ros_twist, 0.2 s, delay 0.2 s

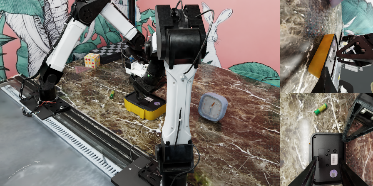R 220 2 66, 7 43 -90, 100 0 8, 53. L 273 63 50, -43 -78 -45, -33 -33 88, 0. Camera -406 -567 579, 62 59 -51, 69 -73 0

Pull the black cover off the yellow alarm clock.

right_twist: {linear: {x: 0.000, y: 0.002, z: -0.014}, angular: {x: -0.02, y: 0.01, z: -0.01}}
right_gripper: {position: 0.053}
left_twist: {linear: {x: 0.001, y: 0.002, z: -0.005}, angular: {x: 0.01, y: -0.02, z: 0.00}}
left_gripper: {position: 0.000}
